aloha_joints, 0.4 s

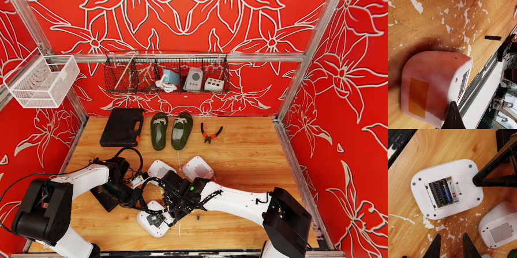R joints 61 95 65 -33 -8 -66, 179 47 104, 11 45 -89, 77 53 36, 25. L joints -11 94 50 -57 44 15, 192 146 67, -27 -66 -70, -25 -65 71, 0. Camera -110 -45 873, 67 0 -75, 0 -100 0
[-0.192, 1.642, 0.866, -0.998, 0.767, 0.264, 0.00, 1.061, 1.660, 1.136, -0.579, -0.137, -1.153, 0.27]

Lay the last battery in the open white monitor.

[-0.193, 1.652, 0.853, -0.983, 0.723, 0.263, 0.00, 0.859, 1.384, 0.832, -0.383, -0.470, -1.008, 0.28]
